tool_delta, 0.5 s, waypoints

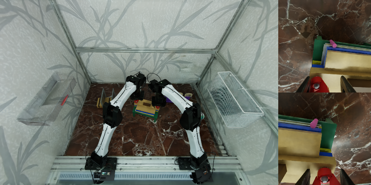R 150 744 474, 4 100 -1, 99 -4 -13, 45. L -2 731 534, 9 99 14, 99 -8 -12, 46. Camera 886, 1 77 64, 100 -1 0

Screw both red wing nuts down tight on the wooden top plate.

R500500493502501371501 L488483505507497368499
